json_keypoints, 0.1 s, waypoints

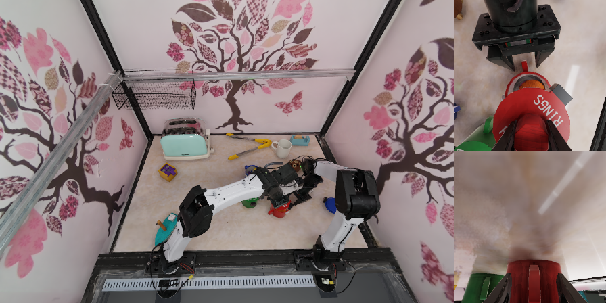R 249 -238 35, -22 46 -86, -90 -44 0, 48. L 210 -160 144, 13 -43 -89, -96 -29 0, 28. Camera -139 68 879, 65 0 -76, -2 -100 -1
{"right": {"points": [275.6, -292.3, 138.4, 279.7, -222.7, 35.0, 218.9, -252.4, 34.7]}, "left": {"points": [194.2, -107.6, 251.0, 187.1, -166.6, 144.0, 233.0, -152.6, 144.0]}}

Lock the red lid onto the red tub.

{"right": {"points": [275.5, -292.2, 138.4, 279.9, -222.6, 34.9, 218.8, -252.4, 34.6]}, "left": {"points": [193.8, -107.6, 251.1, 200.5, -163.1, 144.5, 220.1, -157.2, 144.6]}}
